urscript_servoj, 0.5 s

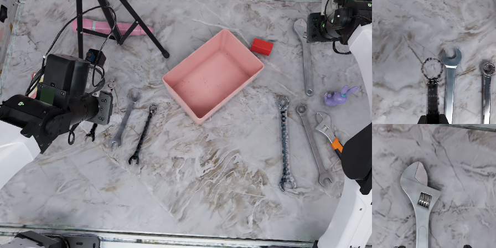R joints -1 136 124 -47 8 -6, 583 -338 103, 50 -15 -85, 0 -98 18, 44. L joints -17 88 62 -37 -2 -5, 355 203 117, 46 -10 -88, -20 -98 1, 12. Camera 138 -12 732, 26 2 -96, 5 -100 -1
servoj([-0.0120, 2.3810, 2.1625, -0.8255, 0.1472, -0.1092]) # right
rq_move(134) # right
servoj([-0.3015, 1.5372, 1.0871, -0.6427, -0.0284, -0.0928]) # left
rq_move(223) # left

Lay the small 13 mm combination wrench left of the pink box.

rq_move(132) # right
servoj([-0.1587, 1.4924, 0.7987, -0.3140, 0.0636, 0.0856]) # left
rq_move(255) # left
